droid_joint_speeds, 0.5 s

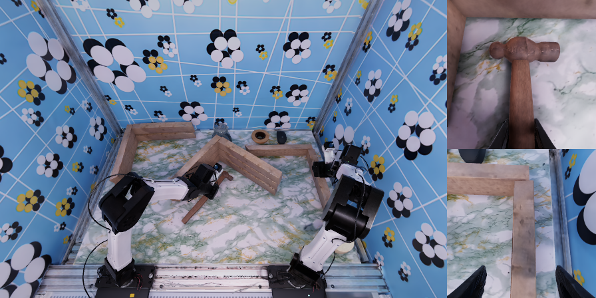R joints -31 104 68 -19 -19 -27, 416 -493 97, 63 -1 -78, 2 -100 3, 71. L joints -41 113 62 -1 -3 -3, 362 1 20, 48 -35 -80, -60 -80 0, 26. Camera -118 -59 882, 64 1 -77, 1 -100 -1

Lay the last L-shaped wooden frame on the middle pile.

[0.00, 0.00, 0.00, 0.00, 0.00, 0.00, 0.22, 0.00, 0.00, -0.01, 0.01, 0.01, -0.01, 0.46]
